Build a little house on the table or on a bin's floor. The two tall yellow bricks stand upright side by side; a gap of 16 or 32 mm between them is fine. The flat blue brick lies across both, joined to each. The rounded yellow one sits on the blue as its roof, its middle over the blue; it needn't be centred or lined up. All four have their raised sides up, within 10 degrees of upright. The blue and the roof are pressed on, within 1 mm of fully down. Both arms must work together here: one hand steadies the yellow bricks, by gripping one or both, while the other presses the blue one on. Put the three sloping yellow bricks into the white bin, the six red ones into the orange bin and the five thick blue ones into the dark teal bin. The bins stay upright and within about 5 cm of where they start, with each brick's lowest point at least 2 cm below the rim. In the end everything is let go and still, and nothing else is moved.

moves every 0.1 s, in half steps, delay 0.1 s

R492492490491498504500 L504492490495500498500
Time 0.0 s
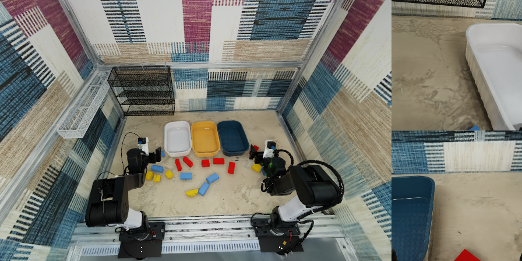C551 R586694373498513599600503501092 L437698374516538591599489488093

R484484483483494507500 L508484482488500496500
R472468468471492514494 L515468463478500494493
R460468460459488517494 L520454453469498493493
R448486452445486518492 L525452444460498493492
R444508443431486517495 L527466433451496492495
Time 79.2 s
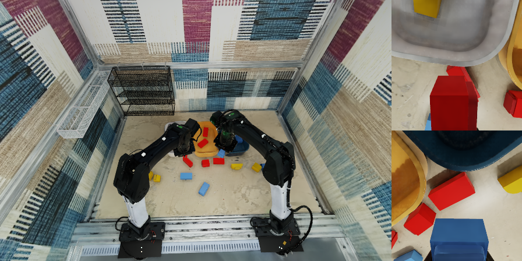C551 R534690361499600501583501444030 L483691360497597523597497526023

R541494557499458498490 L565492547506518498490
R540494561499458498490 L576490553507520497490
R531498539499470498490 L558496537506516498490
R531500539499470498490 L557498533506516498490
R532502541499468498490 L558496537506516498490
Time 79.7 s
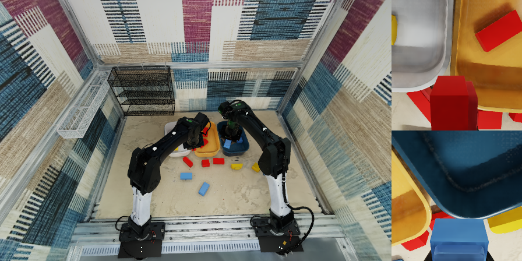C551 R543689375499600501593501463031 L495690369501596528599495515023

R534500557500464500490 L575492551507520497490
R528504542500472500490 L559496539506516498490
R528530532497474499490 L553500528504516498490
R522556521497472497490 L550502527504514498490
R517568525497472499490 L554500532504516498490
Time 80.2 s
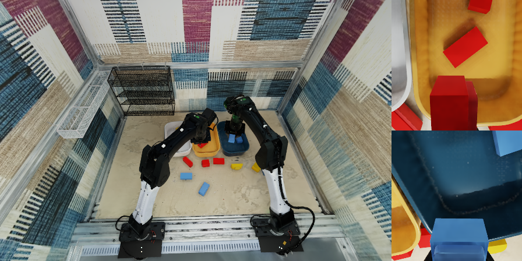C551 R549690384499600502598501479031 L505688377505595531600493506023

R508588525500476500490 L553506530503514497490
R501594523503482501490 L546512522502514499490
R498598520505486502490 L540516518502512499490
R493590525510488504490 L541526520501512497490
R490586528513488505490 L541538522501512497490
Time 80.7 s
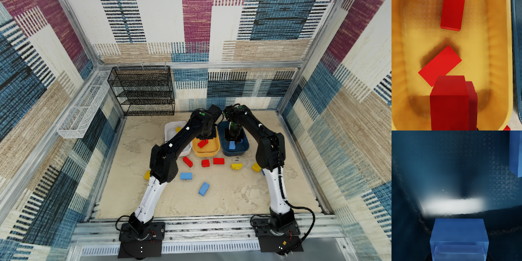C551 R551708383502600495600498492031 L513688384508594534600492499023

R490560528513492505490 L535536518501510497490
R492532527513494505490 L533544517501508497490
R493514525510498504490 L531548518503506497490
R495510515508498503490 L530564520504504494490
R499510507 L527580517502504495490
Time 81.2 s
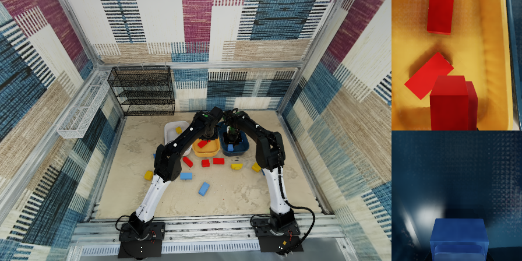C551 R550716386500600499600500497031 L516694386508594533600493495023

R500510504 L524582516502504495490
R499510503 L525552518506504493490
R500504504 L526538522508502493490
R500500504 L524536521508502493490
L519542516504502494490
